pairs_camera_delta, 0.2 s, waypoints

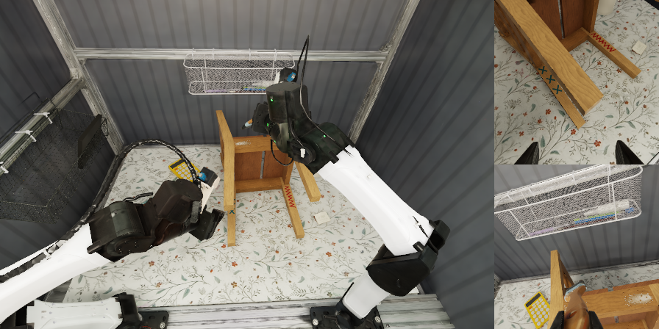R 52 -142 609, -17 -50 85, 96 13 26, 18. L -92 115 594, 40 -2 91, 84 41 -36, 58. Camera 805, 2 -68 -73

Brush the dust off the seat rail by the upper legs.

R: position x=-11 y=+11 z=-2 rotation rx=-2.2 ry=+3.8 rz=+4.5 grip=-18 | L: position x=+0 y=+0 z=+0 rotation rx=+0.1 ry=+0.0 rz=+0.0 grip=-1
